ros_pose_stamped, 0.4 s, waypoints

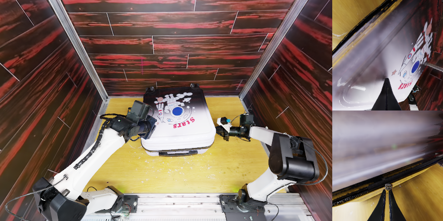R 359 -225 107, 36 84 -42, 93 -37 5, 8. L 308 122 230, 50 -35 -80, 65 -45 61, 0. Camera -46 58 797, 63 0 -78, 0 -100 -1
right_pose: {position: {x: 0.3592, y: -0.2250, z: 0.1067}, orientation: {x: -0.690, y: -0.482, z: -0.458, w: 0.286}}
right_gripper: {position: 0.0083}
left_pose: {position: {x: 0.3079, y: 0.1221, z: 0.2302}, orientation: {x: 0.840, y: 0.440, z: 0.147, w: 0.283}}
left_gripper: {position: 0.0000}

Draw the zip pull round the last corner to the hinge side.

right_pose: {position: {x: 0.3626, y: -0.2187, z: 0.1038}, orientation: {x: -0.673, y: -0.467, z: -0.465, w: 0.337}}
right_gripper: {position: 0.0000}
left_pose: {position: {x: 0.3034, y: 0.1244, z: 0.2253}, orientation: {x: 0.844, y: 0.442, z: 0.141, w: 0.270}}
